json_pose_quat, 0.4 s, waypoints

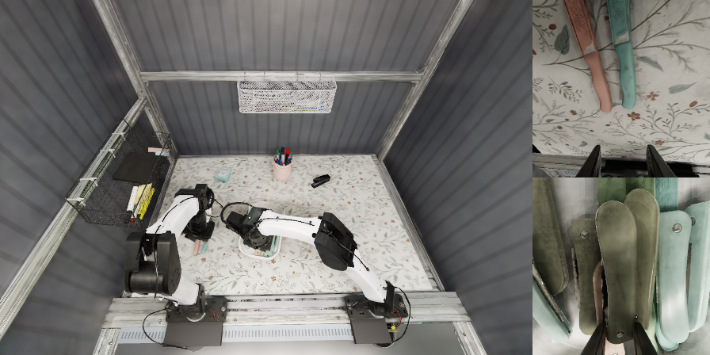R 222 88 38, 16 -8 -98, -29 -96 4, 21. L 220 318 91, -13 14 -98, -15 -98 -13, 36. Camera -129 68 880, 64 -1 -77, -2 -100 0
{"right": {"position": [0.222, 0.088, 0.038], "rotation": [0.030, 0.986, -0.144, 0.083], "gripper": 0.021}, "left": {"position": [0.220, 0.318, 0.091], "rotation": [0.068, -0.993, 0.069, 0.068], "gripper": 0.036}}

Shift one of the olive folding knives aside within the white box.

{"right": {"position": [0.233, 0.098, 0.070], "rotation": [0.017, 0.986, -0.141, 0.084], "gripper": 0.000}}
